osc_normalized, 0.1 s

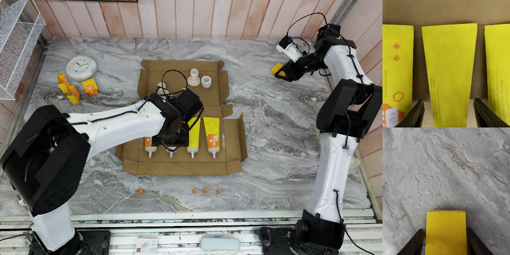R 589 -372 16, 41 39 -82, 69 -73 0, 54. L 297 46 24, 21 0 -98, -1 -100 0, 62. Camera -5 8 702, 45 -3 -89, -2 -100 3

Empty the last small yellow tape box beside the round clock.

[0.000, 0.000, 0.000, 0.000, 0.000, 0.000, -0.15, 0.000, 0.000, 0.000, 0.000, 0.000, 0.000, -0.35]
